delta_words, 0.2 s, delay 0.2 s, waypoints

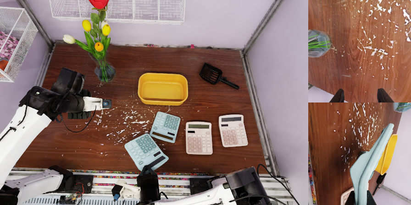R -10 696 67, -8 64 76, -9 -77 63, 15. L -241 645 300, 9 92 39, 1 39 -92, 44. Camera 840, 2 90 44, 100 -2 0

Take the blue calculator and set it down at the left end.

R right 20 up 36 away 17 tipnear 3 cw 11 tipleft 9 close 15 L right 14 up 12 near 6 tipaway 1 ccw 2 tipright 4 open 1
